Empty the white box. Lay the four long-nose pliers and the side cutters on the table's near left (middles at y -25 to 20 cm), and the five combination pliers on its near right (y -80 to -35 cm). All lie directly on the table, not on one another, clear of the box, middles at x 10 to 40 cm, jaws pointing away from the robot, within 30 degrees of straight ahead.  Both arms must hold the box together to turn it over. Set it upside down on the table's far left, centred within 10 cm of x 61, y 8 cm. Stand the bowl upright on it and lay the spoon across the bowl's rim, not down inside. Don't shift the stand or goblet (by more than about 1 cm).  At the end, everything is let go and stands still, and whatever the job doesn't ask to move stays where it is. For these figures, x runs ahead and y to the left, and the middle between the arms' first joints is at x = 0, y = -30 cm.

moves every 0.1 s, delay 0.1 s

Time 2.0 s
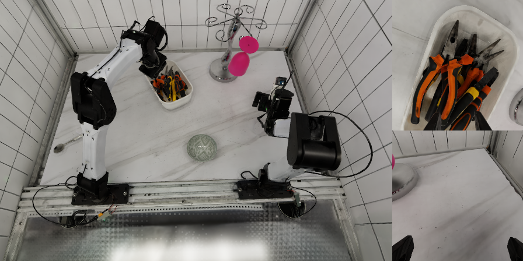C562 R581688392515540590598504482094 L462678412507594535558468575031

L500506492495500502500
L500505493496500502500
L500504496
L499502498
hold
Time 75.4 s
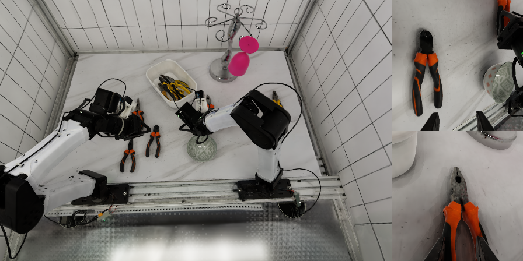C562 R516703381524559577595469495030 L455682344558578523580440500035

R499466492497499500500
R494452495497498502500
R484448504495495508500
R479452509490491512500
R472470515482484516494
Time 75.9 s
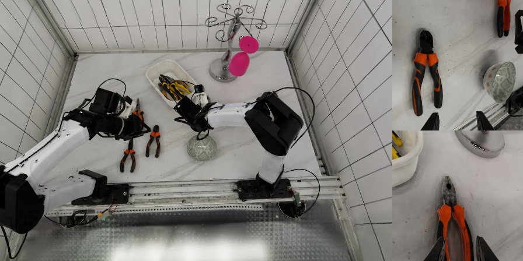C562 R515691379523561576595468498030 L455682344558578523580440500035

R468484519476479518494
R460494526473475521500
R450498529472473522500
R442505535474473521500
R439506538476474520500
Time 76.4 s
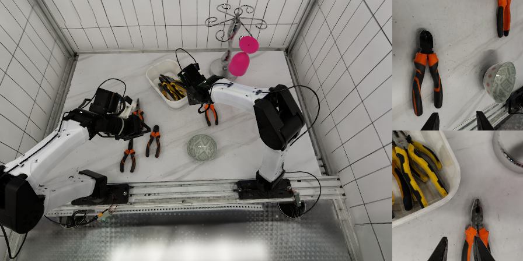C562 R503685394493582556597493522025 L455682344558578523580440500035

R444504535480477517500
R450500532484481515500
R463497520488485511500
R473497511491488509500
R484497501493491506500
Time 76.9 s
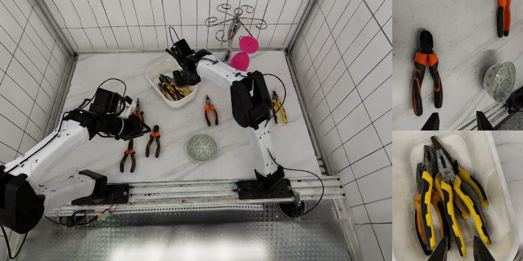C562 R487687409475588540593509537025 L455682344558578523580440500035

R490497498495494505500
R493496499497495505500
R494495501498496505500
R493494503499496505500
R493494503500497505500
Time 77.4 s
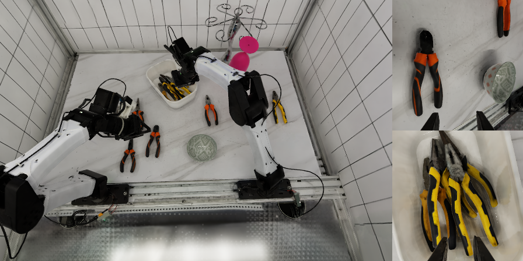C562 R485688408473590534591512539025 L455682344558578523580440500035

R494495503501497504500
R495497501500498503500
R496497502
R497497503
R499499503
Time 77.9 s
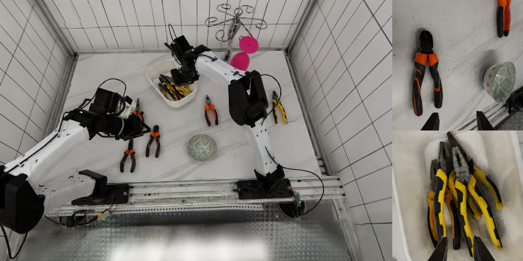C562 R484686408468589533589516542025 L455682344558578523580440500035

hold
hold
hold
hold
hold
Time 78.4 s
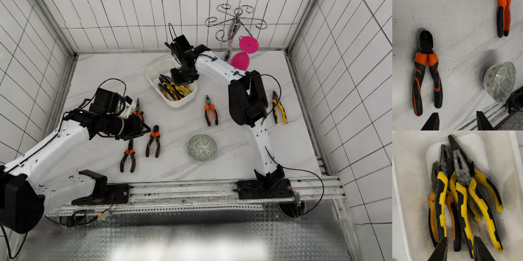C562 R484686409468589533589516542025 L455682344558578523580440500035

hold
R500504501501499499500
R498508502
R495519506502498498500
R493529508502497497500
R491535510502497497500
R491536511501498497500
R492527511
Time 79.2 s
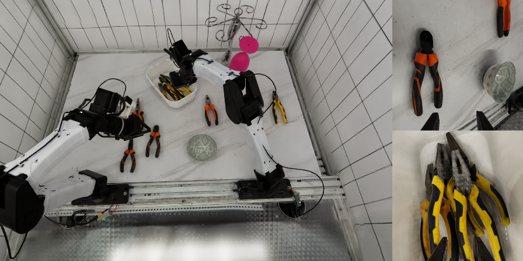C562 R482695411468589533588515544025 L455682344558578523580440500035

R492517510
R493504508503500500500
R494498506504500501500
R496496504503500500500
R497497502
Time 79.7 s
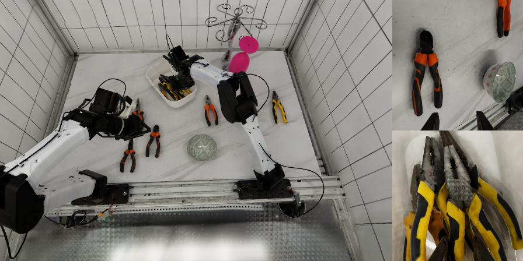C562 R480702414469589534588514545025 L455682344558578523580440500035

R498498500
R498498500
R498499499
R498500499
R498501498
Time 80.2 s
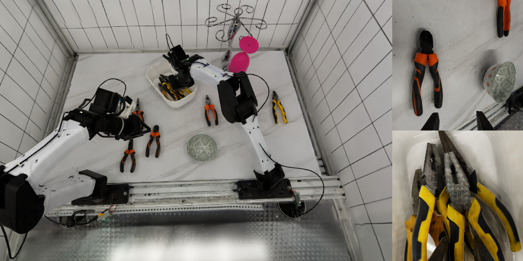C562 R480702415469589535589514544025 L455682344558578523580440500035

R499501498
hold
hold
hold
R500500499500500500475
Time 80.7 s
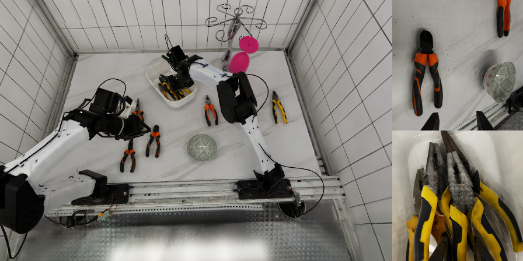C562 R479702415469589535588513545025 L455682344558578523580440500035

R500501499500500500475
R500501500500500500487
R500502500500500500488
R500499500501500498488
R501496500503500497490
R501487500506500493490
R502478501508500491490
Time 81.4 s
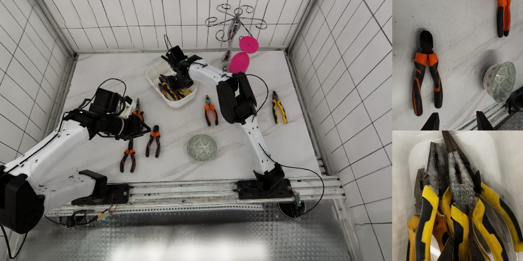C562 R479702414470589536588511545013 L455682344558578523580440500035

R502463501509500490490
R502449503509501492490
R503444506509501495490
R503446507508501498490
R504459506506501499490
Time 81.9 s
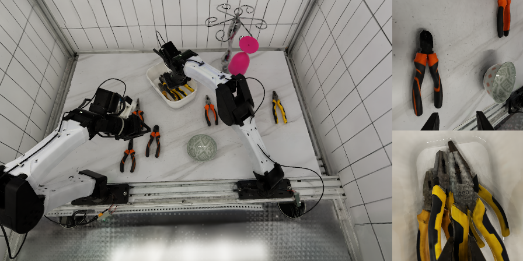C562 R478693413479589541588499547013 L455682344558578523580440500035

R503469504505501500490
R501478504504501501490
R500482504504501501490
R498481506505500502490
R497480508506500503490
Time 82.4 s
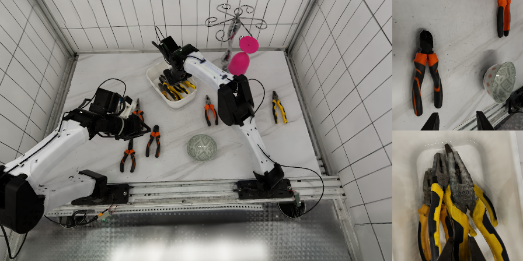C562 R480688413482590540589497546013 L455682344558578523580440500035

R496481508506500503490
R496482508506501503490
R496483508506501503490
R497486506504500503490
R498489503503500502490
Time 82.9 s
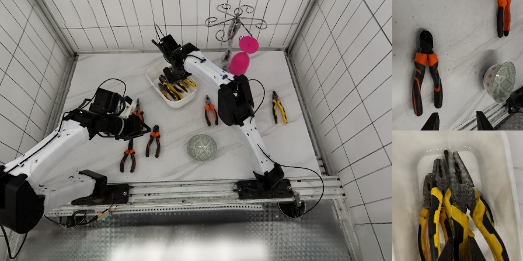C562 R479686414482588543589496546013 L455682344558578523580440500035

R498490502502500502490
R499491501
R499492501
R500493500
R500493500
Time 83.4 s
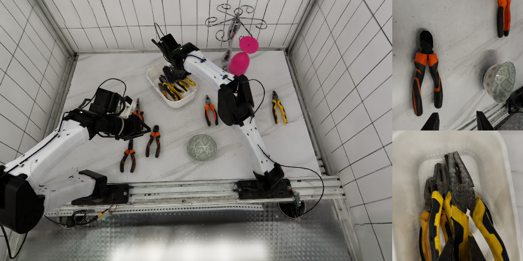C562 R479685415481588544589496546013 L455682344558578523580440500035

R500495499
R500496499
R500497499
hold
hold
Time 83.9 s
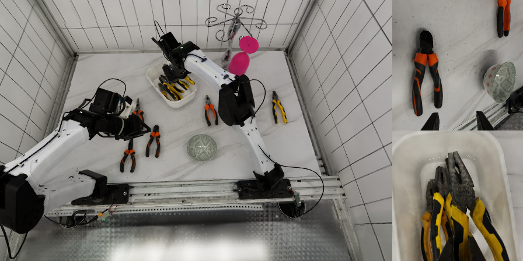C562 R479683415480587545589497546013 L455682344558578523580440500035

R500502499
R500502499
R502499497
R504495495
R513491489499502500490
R522489483499504499490
R538491476499508499490
R548494475499512500490
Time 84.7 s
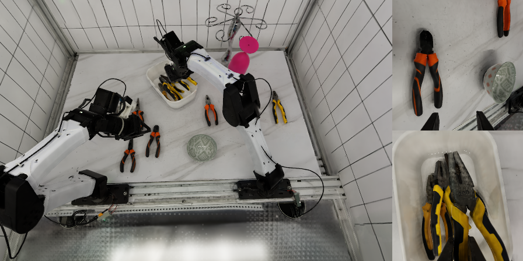C562 R483680411481587545589497545013 L455682344558578523580440500035

R560501474500516500490
R567507476501519500490
R571513477501521500490
R571515477501522499490
R569517476501522499490
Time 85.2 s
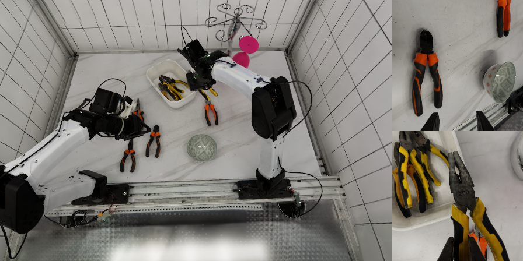C562 R510678395490588546596497527013 L455682344558578523580440500035

R569519475500521499490
R570522474500521499490
R570524473499521499490
R570527471499521498490
R569529470498520498490
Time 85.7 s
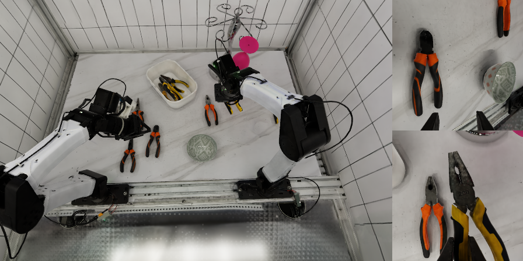C562 R534682385500588548600498504013 L455682344558578523580440500035

R567531470498519498490
R566532471497519498490
R556536475497516498490
R546539478497512498490
R530541485497507498490
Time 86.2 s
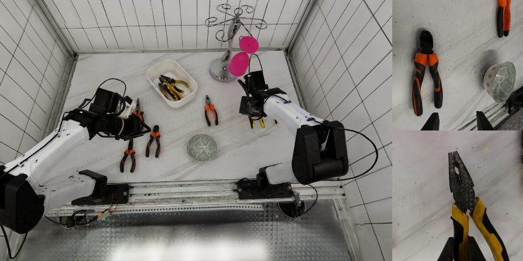C562 R560690374512588547598498478013 L455682344558578523580440500035

R518542490497504498490
R508535497
R504533499
R503528498497500499490
R503524496496500499490
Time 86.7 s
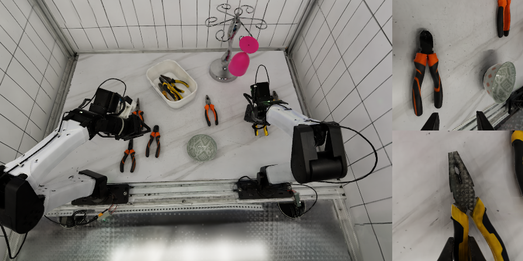C562 R565699372515587547596498473013 L455682344558578523580440500035

R503520494495500499516
R503519493495500499516
R504520491493500499514
R504523486491500498500
R504524484490500498500
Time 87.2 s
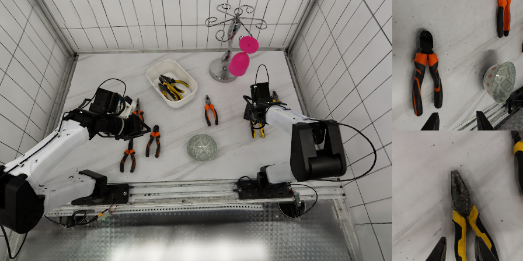C562 R565700374514585551596500473028 L455682344558578523580440500035

R503519485492500499500
R502510491495500499500
R501503495
R500499496
R500496496
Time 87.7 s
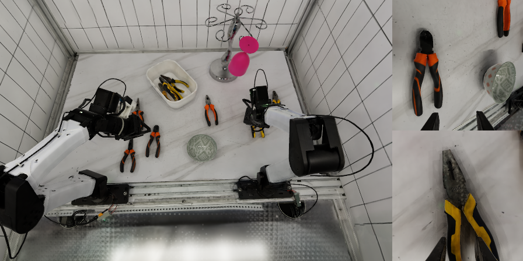C562 R566704371515588545596497474028 L455682344558578523580440500035

R499485496
R499474497
R496457500
R493445503502499501500
R481448506501496503500
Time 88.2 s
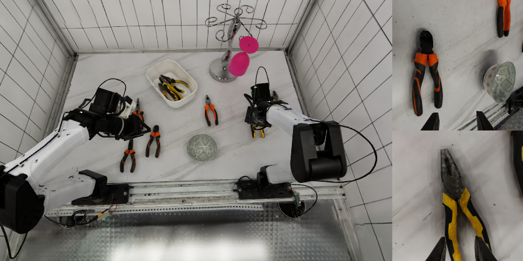C562 R566698370516588544596496474028 L455682344558578523580440500035

R471456506499494505500
R453472510497489508500
R440482515496486511500
R429490520496484513506
R424491522497483515506
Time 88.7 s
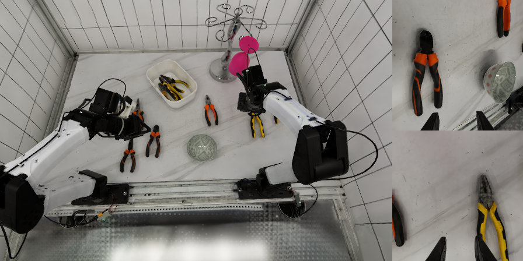C562 R549684377503589545599502489030 L455682344558578523580440500035

R422489524499482516500
R420487525500482517500
R419487528500482517500
R418487531501481517500
R418489534501482517500
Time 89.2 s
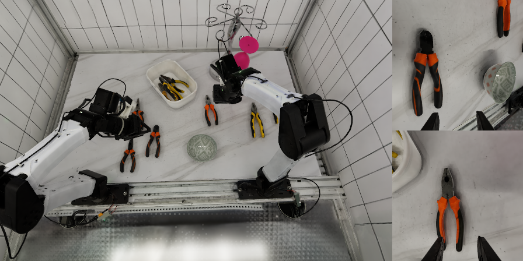C562 R524683385483590540598515510033 L455682344558578523580440500035

R419490535501481517500
R420493536501481516500
R421495537501481516500
R429497534501483514500
R437498529501485513500
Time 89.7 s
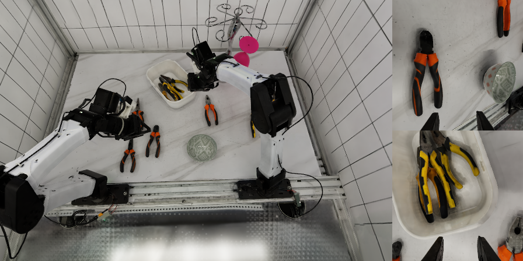C562 R496685401461586533591530529033 L455682344558578523580440500035

R453497519500488510500
R464496511500490508500
R477495502499493505500
R484494498499495504500
R488495496499496503500
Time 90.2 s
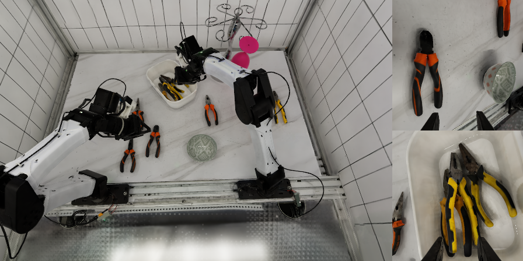C562 R483686409452582530585536538033 L455682344558578523580440500035

R489495496499496503500
R489495496499496503500
R489495497499497503500
R490497497500497503500
R494499497
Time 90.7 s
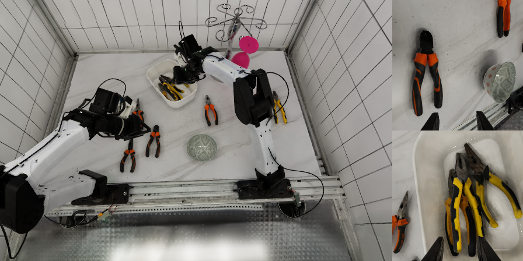C562 R481685408450582528584538539033 L455682344558578523580440500035

R497500499
hold
hold
hold
hold
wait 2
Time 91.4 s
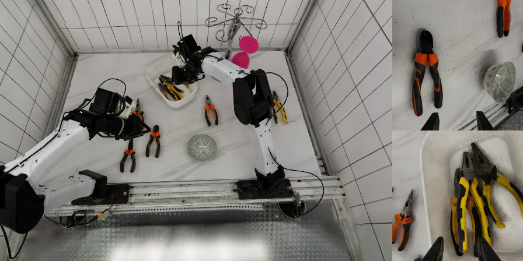C562 R480685408448581527582539541033 L455682344558578523580440500035

hold
R502502500
R502502500
R502502500
R502502499
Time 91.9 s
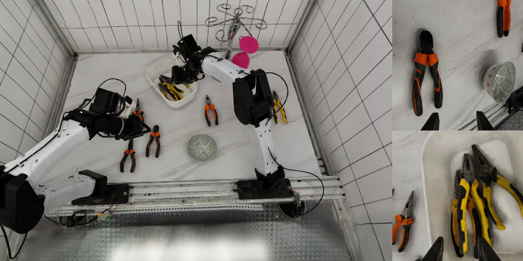C562 R480685408448581528582539541033 L455682344558578523580440500035

R502502499
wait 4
R498503502
R496507503499500501500
R490518506499500502500
R485528508498500503500
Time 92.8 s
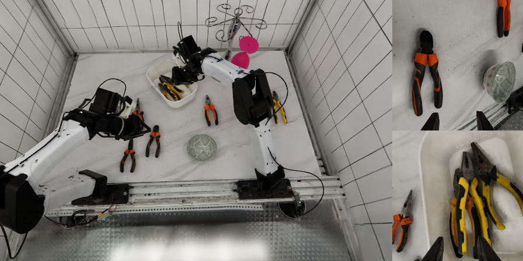C562 R480686408448581527582539541033 L455682344558578523580440500035

R479532511498500503500
R474530511499500503500
R473519511501500504500
R475509509502500504500
R481500508502500504500
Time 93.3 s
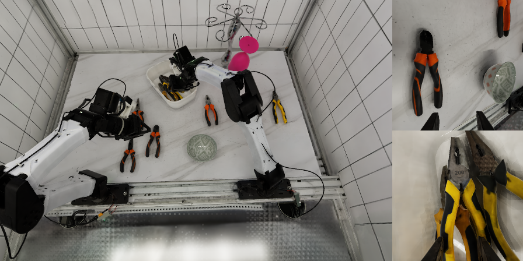C562 R474701411448582524582541540033 L455682344558578523580440500035

R487501506
R491499504
R492495503
R493495503
R493495502
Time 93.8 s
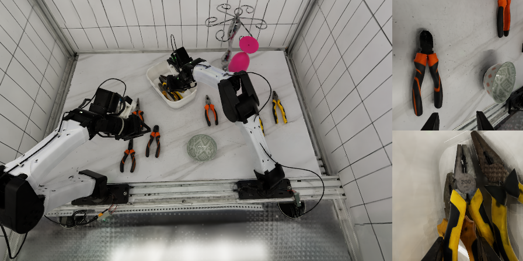C562 R472703412447581525582541540033 L455682344558578523580440500035

R494495502
R494495502
R494495501
R495497500
R497499499
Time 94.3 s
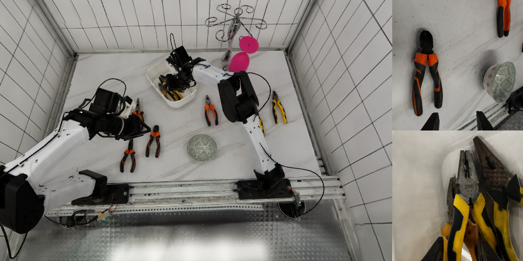C562 R471701413446580525581542540033 L455682344558578523580440500035

hold
hold
hold
R501500500500500500467
R500500500500500500467
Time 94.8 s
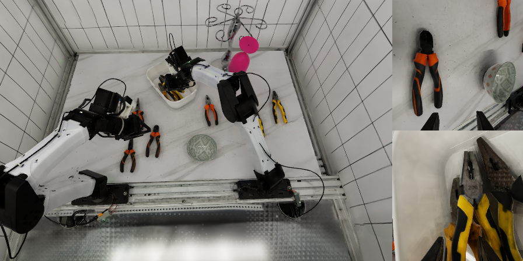C562 R470701412446580525581542540024 L455682344558578523580440500035

R500500500500500500486
R501500500500500499488
R501499500503500497488
R501498501506500494488
R503494502512499487490
R504490503519498480490
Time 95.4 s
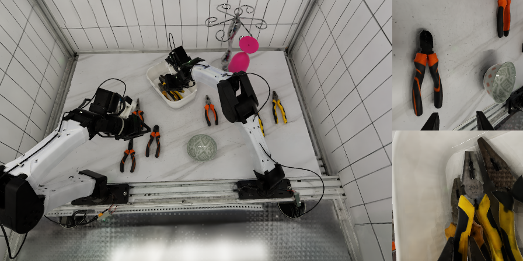C562 R470701412447581527582540541013 L455682344558578523580440500035

R506481505526499476490
R510472507532500475490
R513457510532501480490
R516441513532502486490
R515432517526503492490
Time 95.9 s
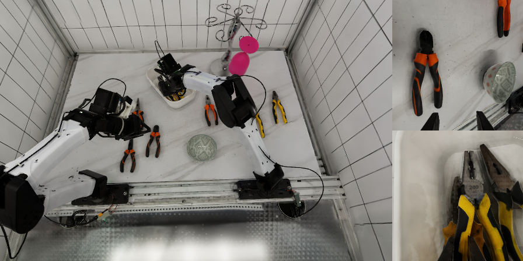C562 R469701409467582546585506552013 L455682344558578523580440500035

R511425520523503497490
R506429521519503501490
R504436518516502503490
R502442516513502504490
R502445515512502505490
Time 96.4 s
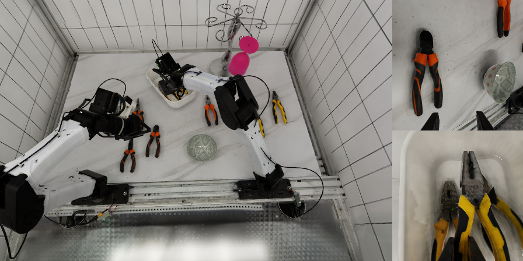C562 R472695411472580553585496552013 L455682344558578523580440500035

R501446514512502505490
R500446515513502505490
R500447514513502505490
R501447515513502506490
R500449514512502506490
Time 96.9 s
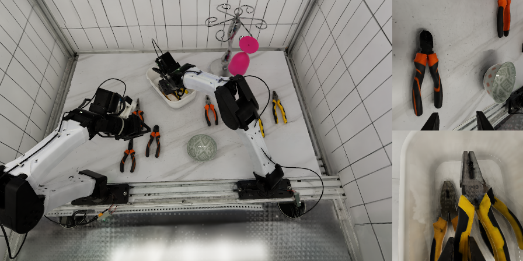C562 R472694411472579554585495552013 L455682344558578523580440500035

R498457511510501505490
R497473509507501504490
R499491505503500502490
R500507501
R501512498
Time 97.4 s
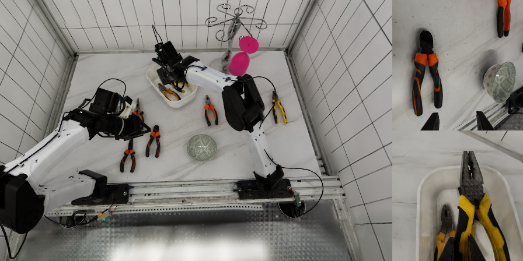C562 R471679415468571563586494550013 L455682344558578523580440500035

R500512497
R500512497
R500511497
R500511497
R500511497
R500510497
R499508498
R499506499
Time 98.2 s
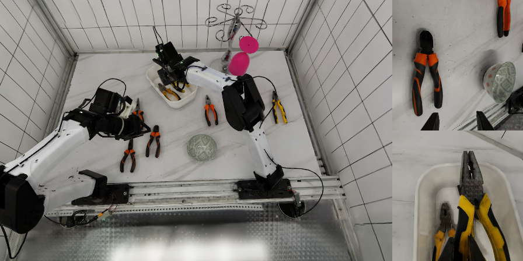C562 R472680414469572562586494550013 L455682344558578523580440500035

R499505500
R500505500
R500505500
R500503500
hold
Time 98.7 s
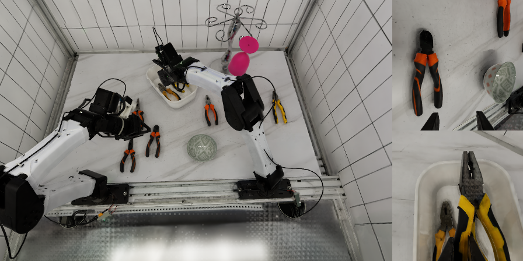C562 R472682414469572561586494551013 L455682344558578523580440500035

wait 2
R501495499
R501491499
R509487492500503500490
R517482485500505499490
R532481473499508499490 L502500506500499501500
R545473464501512500490 L504501512501497503500
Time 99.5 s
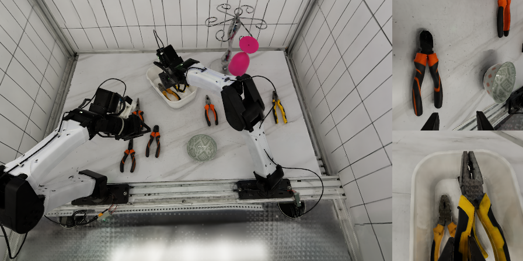C562 R476686411472576559587493550013 L455682344558578523580440500035

R555468458503515501490 L509500527503491508500
R558469457504518502490 L512496542506486512500
R558476458505519502490 L517493560510479517487
R559486458504520501490 L516493573512473522487
R560494458503521500490 L516495580513470524493
